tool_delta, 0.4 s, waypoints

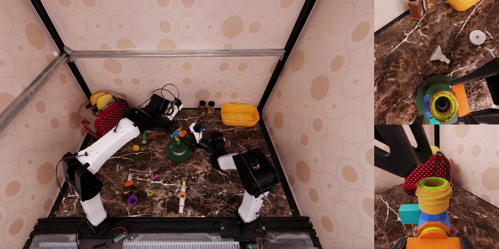R -12 694 514, -86 1 50, 50 2 86, 45. L -52 616 517, 45 73 52, 76 0 -65, 35. Camera 878, 1 77 64, 100 -1 0

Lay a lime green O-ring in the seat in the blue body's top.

R500500500500500500488 L499492495498497501501
